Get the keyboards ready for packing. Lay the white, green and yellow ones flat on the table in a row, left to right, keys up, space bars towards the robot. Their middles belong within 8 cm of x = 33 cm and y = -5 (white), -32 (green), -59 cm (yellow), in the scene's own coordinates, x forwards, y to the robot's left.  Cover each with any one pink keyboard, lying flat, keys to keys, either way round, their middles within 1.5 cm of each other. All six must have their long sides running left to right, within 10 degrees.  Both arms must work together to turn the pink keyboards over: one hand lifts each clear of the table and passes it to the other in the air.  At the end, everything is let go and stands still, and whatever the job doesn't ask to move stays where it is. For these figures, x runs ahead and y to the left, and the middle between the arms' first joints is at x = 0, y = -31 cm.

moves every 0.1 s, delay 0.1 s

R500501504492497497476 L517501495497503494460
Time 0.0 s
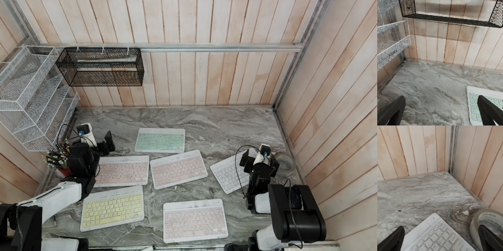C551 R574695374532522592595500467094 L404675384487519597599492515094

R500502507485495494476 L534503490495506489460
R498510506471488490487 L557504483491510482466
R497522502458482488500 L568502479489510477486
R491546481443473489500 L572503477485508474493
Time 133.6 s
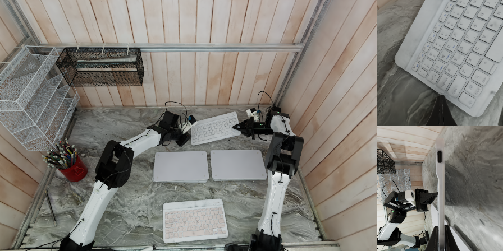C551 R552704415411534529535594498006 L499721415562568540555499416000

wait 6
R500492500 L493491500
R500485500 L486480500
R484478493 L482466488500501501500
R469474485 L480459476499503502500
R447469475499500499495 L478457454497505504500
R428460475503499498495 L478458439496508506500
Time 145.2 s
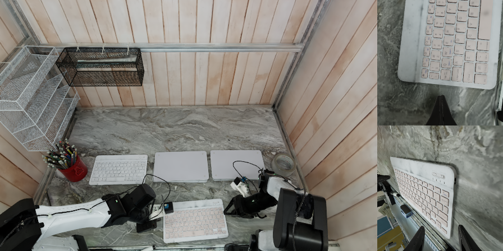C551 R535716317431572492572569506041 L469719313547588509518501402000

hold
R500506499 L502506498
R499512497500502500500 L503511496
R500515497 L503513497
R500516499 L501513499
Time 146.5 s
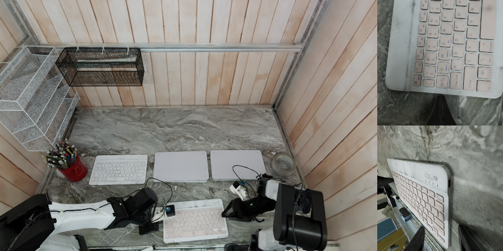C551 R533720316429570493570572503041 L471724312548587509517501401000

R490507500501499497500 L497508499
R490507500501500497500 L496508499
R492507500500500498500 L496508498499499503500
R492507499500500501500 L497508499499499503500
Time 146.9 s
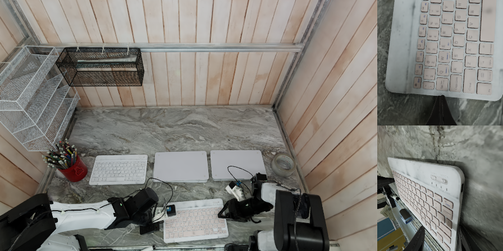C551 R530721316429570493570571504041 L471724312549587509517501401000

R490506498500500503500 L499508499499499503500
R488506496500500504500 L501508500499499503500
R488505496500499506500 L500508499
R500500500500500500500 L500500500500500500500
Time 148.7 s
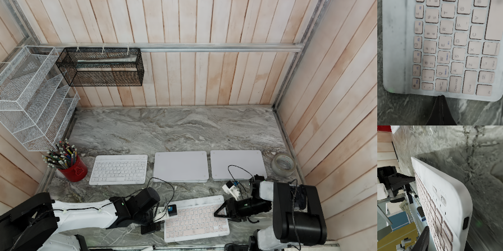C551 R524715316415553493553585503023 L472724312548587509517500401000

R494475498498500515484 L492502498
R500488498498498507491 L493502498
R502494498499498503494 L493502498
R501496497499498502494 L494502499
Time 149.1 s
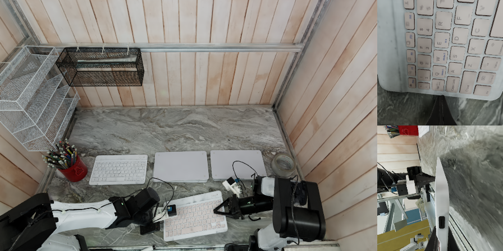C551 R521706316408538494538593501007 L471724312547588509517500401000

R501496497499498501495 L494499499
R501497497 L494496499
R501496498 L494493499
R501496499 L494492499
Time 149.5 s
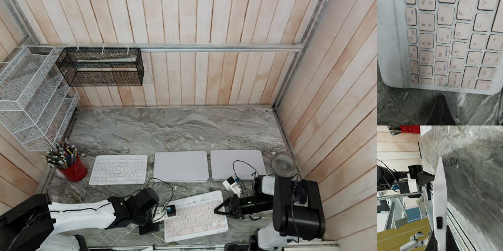C551 R521705316407537493537593503006 L470723312546588508517500401000

R501496500 L496494500
R500496500 L497497501
R500497500 L499498502
R500497500 L500498503
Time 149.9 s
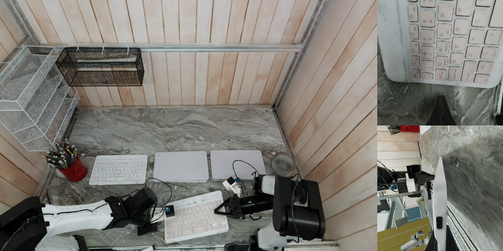C551 R522705316407537492537593502006 L469722311546589508517500401000

R500497500 L500498503
R500497500 L501497503
R500498501 L501497503
L501497502
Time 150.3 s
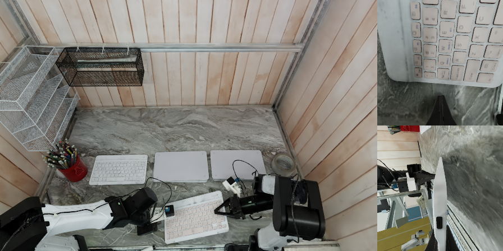C551 R522705315407537491537593502006 L469722311545589508517500402000

L501498501
L501498501
L501499500
hold
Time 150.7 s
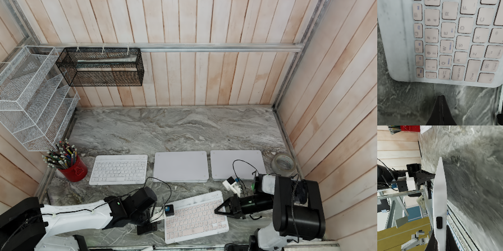C551 R522704315407537491537593502006 L469721311546588508517500402000

R500492501 L494489499
R500485501 L487478499
R492480511500503502495 L487462503498493496540
R485477519500505504495 L491455507495486493540
R477476529499508507495 L491446514489471487540
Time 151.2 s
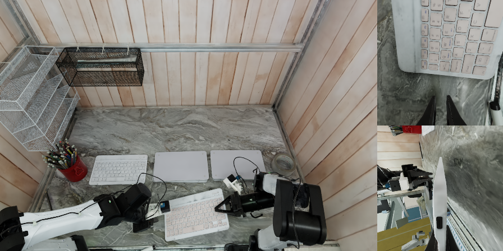C551 R521701317408537492537593502006 L467712313550586512521501402026

R474474537499510509495 L488441520484458481522
R474473544500512510495 L486441526480448474514
R474472546500512511495 L487443529478444468500
R473472547500512513495 L488452532476443464500
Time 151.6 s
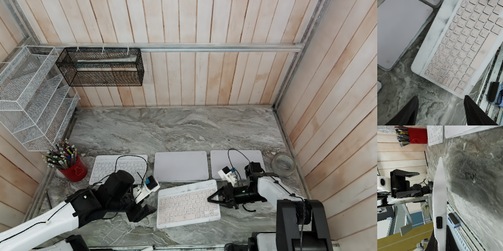C551 R514695325406535499535594499006 L463692322561575528556485419059

R472471547501511513495 L490455536477442460500
R467466554504512514495 L492457541480443455500
R463458561507513514495 L491457546484442452500
R457456571509516515495 L488462550487443448500
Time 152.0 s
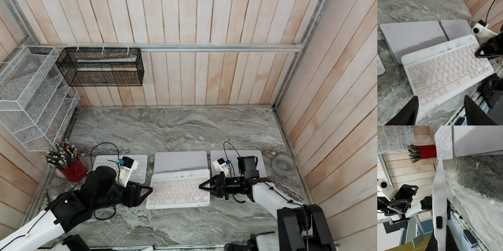C551 R506691336404527506527596489006 L460678330565558549575446463059

R452454581511520516495 L485466552490444445500
R449452588514522517495 L484471552495447443500
R447446594518524519495 L483472551499450442500
R455449585521523519495 L485478543503460449500
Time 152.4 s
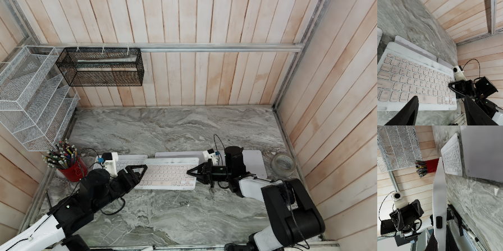C551 R494690351404523515520596481006 L456671343554535576549413505059

R467455570521521518495 L487484535506468456500
R485458544519516515495 L489485522507478469500
R494459528518512512495 L492481512507486479500
R497459517517508510495 L495480506506492486500
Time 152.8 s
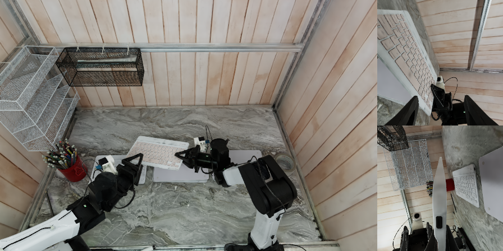C551 R484689368406516529511598482006 L453671353539520590515402515059

R497461513517506509495 L496489503504495491500
R496463511516505508495 L498494501503497495500
R496464511516505508495 L498497501502497496500
R497466509515504507495 L499501500501498498500
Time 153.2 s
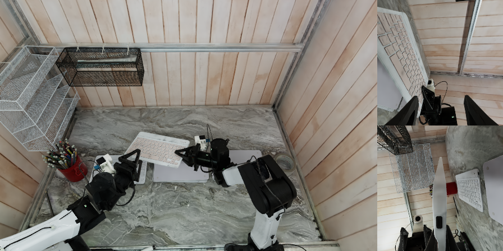C551 R484687370407513533508598484006 L453667354537513592506401511059

R499470507514503507495 L499503500
R500475505512502506495 L500504500
R500478503511501505495 L500504500
R500483501509500503495 L501503500
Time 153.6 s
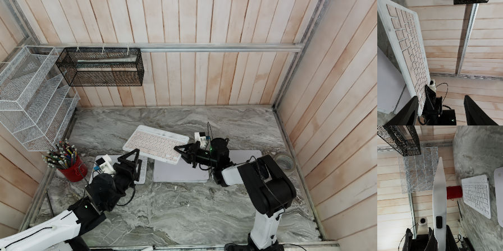C551 R483683372407508536505599490006 L452667354535511593504401510059

R500488500507499502495 L501503499
R500492499504499501495 L501501499
R500495499503500501495
R500498500
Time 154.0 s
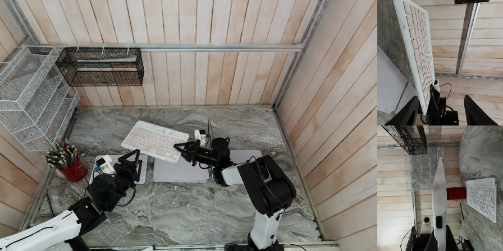C551 R483680372407504537502600496006 L452667354536512593505401511059

hold
hold
R500502499
R500502499
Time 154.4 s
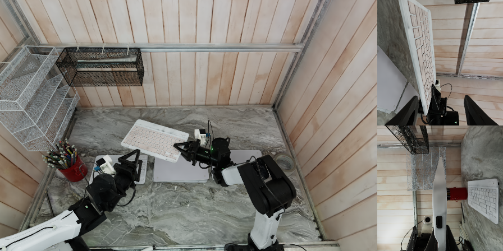C551 R483679372407502537502600497006 L452668354536512593505401511060

R500502499
R500502499
R500502499
R500502499
R500502499
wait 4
L500513503506500496500
L502528506511500493500
L502524506511500493500
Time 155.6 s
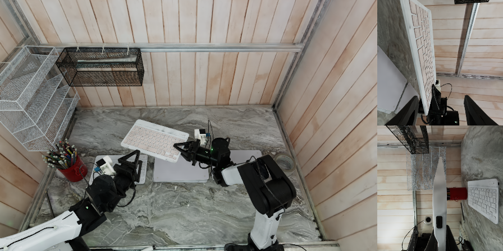C551 R483679372407502537502600498006 L452671354536510593504401509060

L505511510510501493500
L506484514514501488500
L508477522513501489500
L509484525509501493500
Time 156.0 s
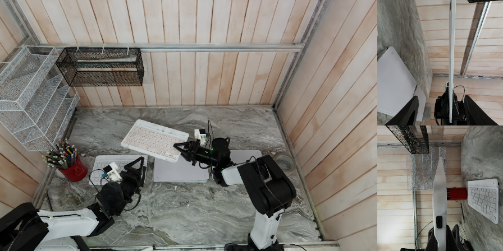C551 R483679372407502537502600498006 L453684356535510593504400508060

L511477525508501493500
L510476518508502494500
L508483514506502496500
L506490513504502497500
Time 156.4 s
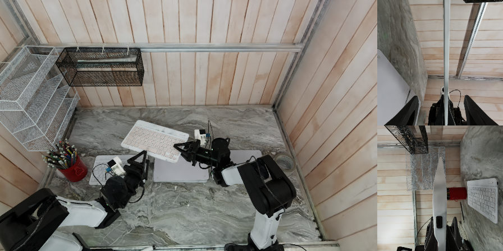C551 R483679372407503537502600497006 L456681362535504594500400504060

L507492515503501498500
L507491515503501498500
L507491514503501498500
L505493512503501498500
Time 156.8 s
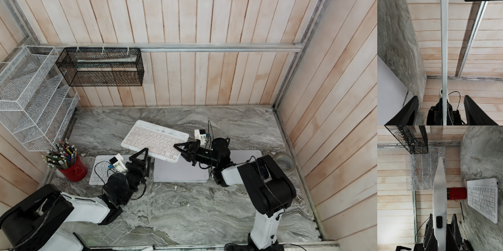C551 R483679372407503537502600497006 L457681365535503594500400504060

L505494512502501498470
L504494512502501498470
L504492510502501498460
L503494508502502499469
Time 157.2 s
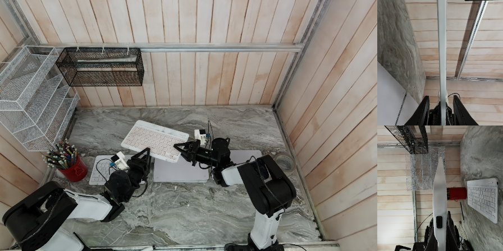C551 R483679372407503537502600497006 L458680368535502594499400503024

L502496506502502499483
L503496505
L502496505
L502496505
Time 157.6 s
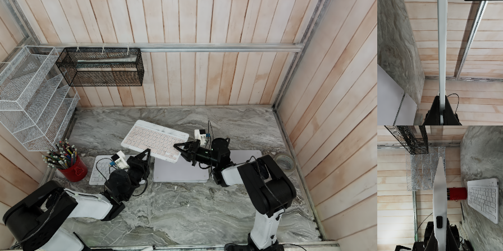C551 R483679372407503537502600497006 L458680368535502593498400503005

L502496504
L502496503
L502496502
L501496501
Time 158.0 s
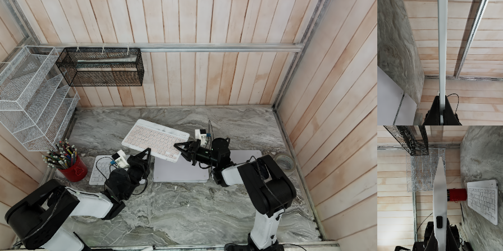C551 R483679373408503538502600497006 L458680369537502593498400503005

R499500498 L501496501
R499500498 L501497500
R498500498 L501497500
R498501498 L500498500
R498501498
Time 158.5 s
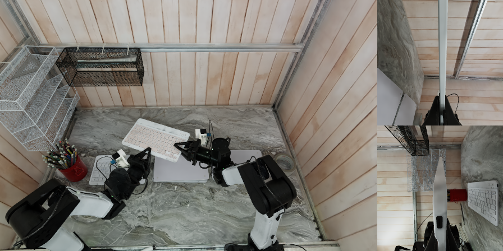C551 R483679373408502538502600498006 L458680369537501593498400502005

R498502498
R499502498
R499502498
R499502498
R499502498
R499502498
R499502498
R499502498
R499502498
R499502498
R499502498
R499502498
R499502498
R499502499
R499502498
R499502499
R499502499499499499519
R499502499499499499519
R499501500500499500515
R506497509501504500500 L500499500498500496497
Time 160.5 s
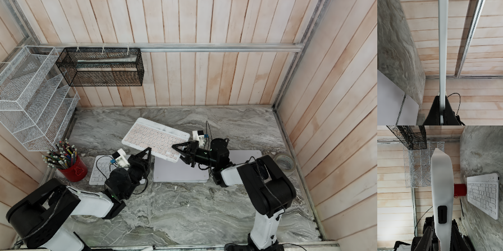C551 R481680370406504533502600496023 L459680369537501593502400500005

R509497513502507501500 L500499500498500495497
R507497512502506501500 L500498500498500495497
R519496505502505501500 L500498499499500496497
R531496498502505501500 L500498499499500497497
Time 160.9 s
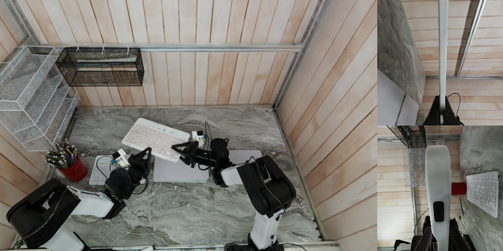C551 R481680370405504532503600496024 L459680369537501593501400501005

R543496489501503500506 L500498500
R547495482502501501506 L499498500
R530495484503498501500 L494492501504498512497
R512498488502496500500 L490487503507497525497
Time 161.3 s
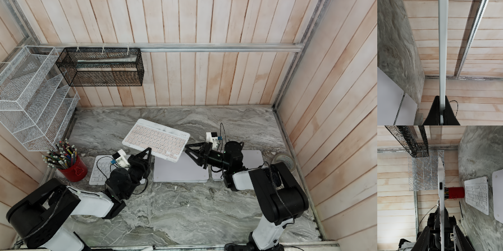C551 R494679369408504539502600495029 L459680369537502593499400502005

R499500492501495500500 L483484504510496543497
R497500493501496500500 L476485506513495557497
R497500495 L471495504512496567497
R498500496 L469507502510496573497
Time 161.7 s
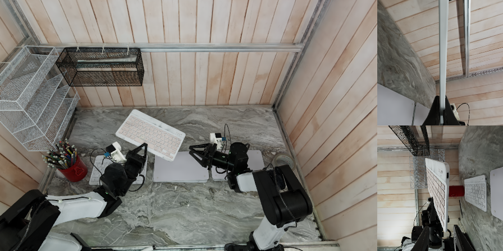C551 R498679367408503538502600496029 L454672370533503594533406491005

R498500497 L469515500507498576497
R498500497 L470517499506499577497
R499500498 L470517497505502577497
L469516496505503577497
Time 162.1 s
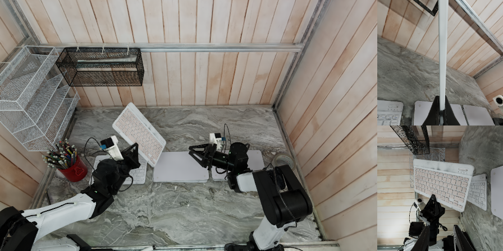C551 R498679367407503537502600497029 L446673370526512596580441486005

L468518495504505577497
L468520494503507576497
L468525492501509576497
L468531490499510576497
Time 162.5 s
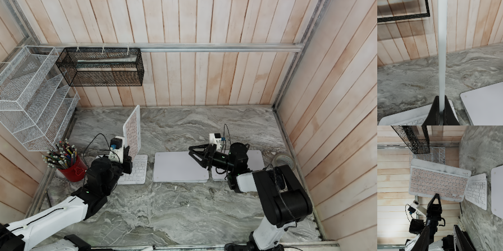C551 R498679367407503537502600497029 L436676369517523596597515479005

L468539487497512576497
L467547485495513576497
L467553483493514573497
L468555482493515569497
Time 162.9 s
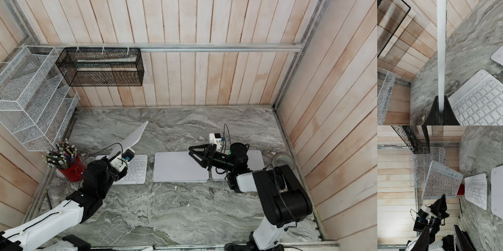C551 R498679367407503537502600497029 L428685366509533594561573469005

L473551482494514557497
L477546483495512546497
L486527490499508530497
L492509496502505517497
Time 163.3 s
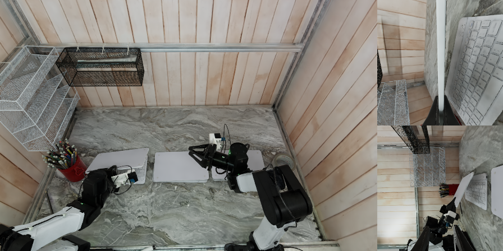C551 R498679367407503537502600497029 L420702360501545589511589455005

L495497501504502508497
L496496501504500504497
L495500500502499503497
L495501499
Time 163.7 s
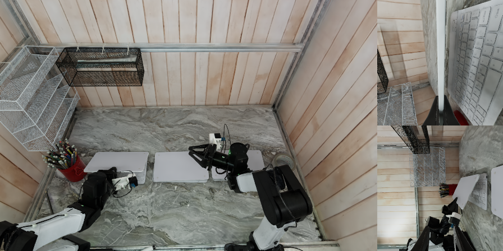C551 R498679367407503537502600497029 L420702360501543590501590457005

L495503498
L496504498
L498503499
L499502499
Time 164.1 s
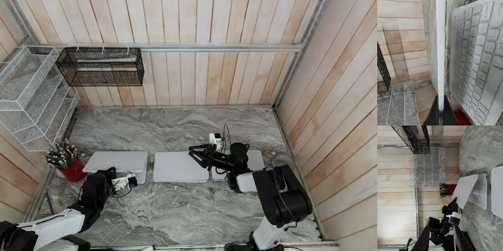C551 R498679367407503537502600497029 L419702360500542591499591458005

L500502500
L500502499
hold
hold
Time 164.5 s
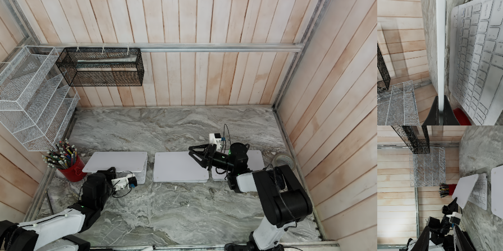C551 R498679367407503537502600497029 L419702359499542591499591458005

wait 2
L499510500
L498520501500499500497
L498522501
L500513502
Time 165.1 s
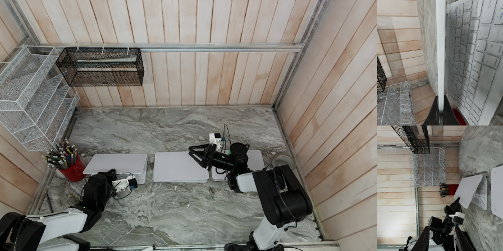C551 R498679367407503537502600497029 L418706359499544590499590456005

L500502502502500500529
L499499502501500500529
L499502498496500500520
L499507493491500501500
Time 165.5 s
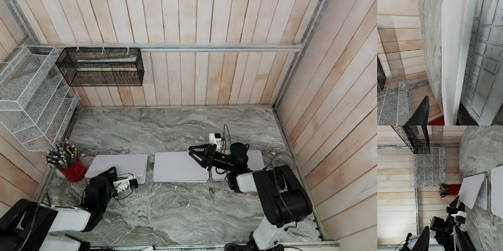C551 R498679367407503537502600497029 L418708360498542591501591458031

L501515487487501500500
L501523483484501500500
L502530480485501500500
L503531479488501500500
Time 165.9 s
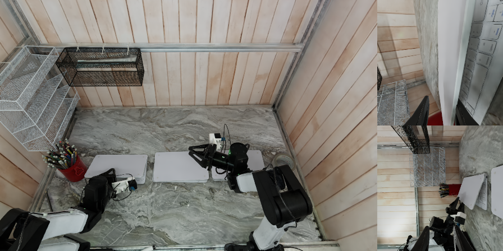C551 R498679367407503537502600497029 L417709358497547588501588453032

L502525482492501500500
L502522480489501500500
L502514483489500500500
L502510485489500499500
